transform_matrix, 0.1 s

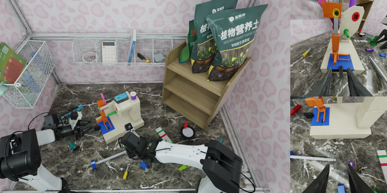R 229 11 92, 55 33 -77, 47 -88 -4, 42. L 339 242 101, 46 -85 -25, -87 -49 8, 34. Camera -122 -55 879, 64 0 -77, -1 -100 -1
right matrix: 0.690 0.473 0.548 0.229 0.344 -0.880 0.327 0.011 0.636 -0.037 -0.770 0.092; gripper: 0.042
left matrix: 0.187 -0.870 0.457 0.339 -0.179 -0.488 -0.855 0.242 0.966 0.078 -0.246 0.101; gripper: 0.034

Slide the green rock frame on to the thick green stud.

right matrix: 0.794 0.380 0.474 0.229 0.294 -0.923 0.248 -0.024 0.531 -0.057 -0.845 0.112
left matrix: 0.153 -0.877 0.455 0.337 -0.166 -0.477 -0.863 0.243 0.974 0.057 -0.219 0.112; gripper: 0.035
